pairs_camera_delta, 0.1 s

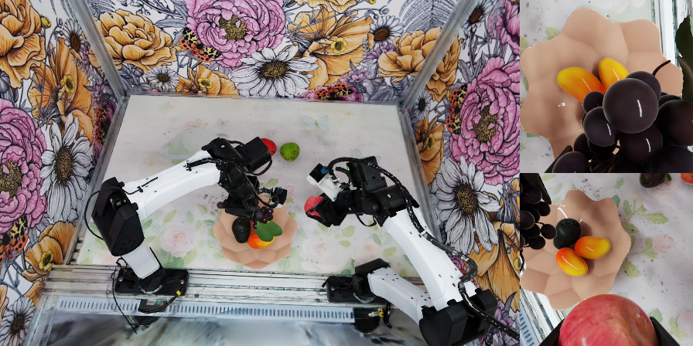R 152 91 868, -61 17 77, 60 -55 59, 60. L -26 101 883, 24 60 76, -18 80 -57, 50. Camera 982, 2 -51 -86

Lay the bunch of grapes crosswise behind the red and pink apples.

R: grip=-23 | L: position x=+2 y=-47 z=+16 rotation rx=+2.8 ry=-0.7 rz=-1.3 grip=-41
